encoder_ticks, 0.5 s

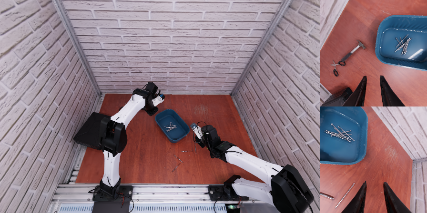R joints 30 67 31 -6 20 -24, 307 -194 112, 76 5 -65, 48 -72 51, 34. L joints -24 118 110 -62 -1 26, 440 113 158, 32 -13 -94, -74 -65 -16, 28. Camera -115 71 882, 64 -1 -77, -1 -100 1
2392,2811,2395,1980,2271,1774,34,1777,3385,3299,1343,2038,2348,28

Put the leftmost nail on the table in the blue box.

2612,2902,2543,1614,2241,1549,28,1871,3342,3289,1313,2045,2372,28
